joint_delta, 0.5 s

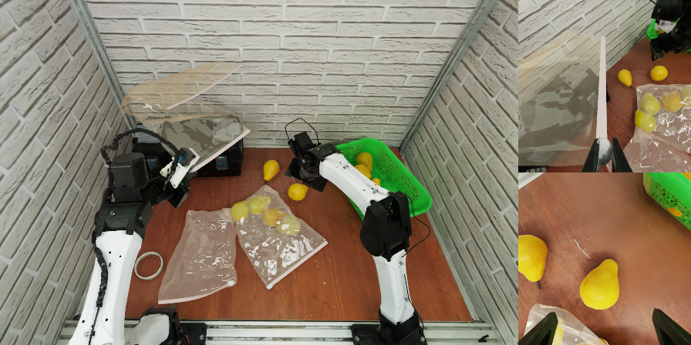R joints 28 126 116 -59 15 52, 474 -105 125, 41 -7 -91, -43 -89 -13, 90. L joints 5 62 67 -35 32 38, 330 242 331, 78 -46 -42, -61 -72 -33, 10. Camera -120 64 895, 63 0 -78, 0 -100 1

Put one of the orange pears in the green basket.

R534522539449530597501 L500500500500500500490
